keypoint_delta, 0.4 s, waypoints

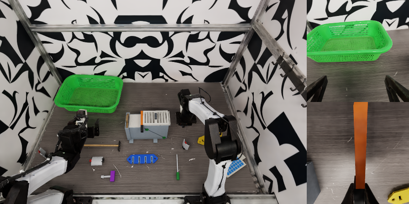R 175 828 491, 2 99 11, 100 -2 2, 13. L -319 743 462, 0 31 95, 99 10 -3, 90. Camera 884, 1 79 62, 100 -1 0

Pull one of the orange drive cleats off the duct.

R505527499509499500483500500 L500500500
